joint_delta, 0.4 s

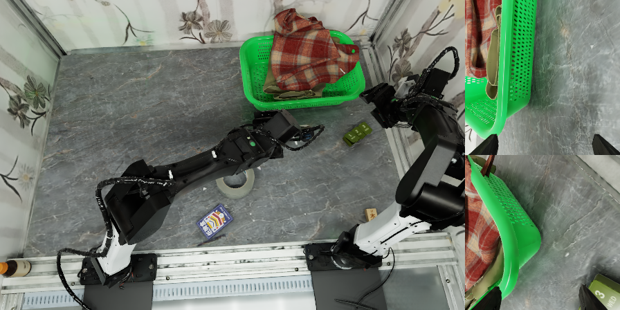R joints -29 104 71 -26 -29 27, 422 -439 103, 61 22 -76, -54 -60 -59, 69. L joints -58 123 97 -26 -21 38, 346 -137 116, 61 -31 -73, -79 -11 -61, 85. Camera -13 -8 865, 36 -1 -93, -6 -100 -1

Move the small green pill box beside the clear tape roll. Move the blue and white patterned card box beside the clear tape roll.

R555499567312682567501 L474397402373518337501
